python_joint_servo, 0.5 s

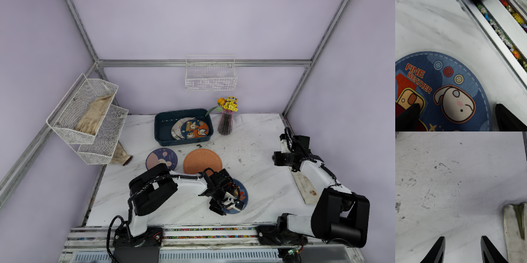R joints -14 75 45 -26 -8 -12, 324 -357 110, 56 0 -83, 1 -100 0, 42. L joints -63 110 60 -16 22 57, 128 -92 21, -17 -52 -84, -83 53 -16, 87. Camera -131 58 877, 64 -1 -77, -2 -100 0
right.servo_j([-0.251, 1.307, 0.777, -0.455, -0.146, -0.205])
right.gripper.move(0.042)
left.servo_j([-1.105, 1.912, 1.046, -0.275, 0.379, 0.997])
left.gripper.move(0.087)

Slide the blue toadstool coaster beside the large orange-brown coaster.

right.gripper.move(0.041)
left.servo_j([-1.006, 2.119, 1.370, -0.450, 0.385, 1.094])
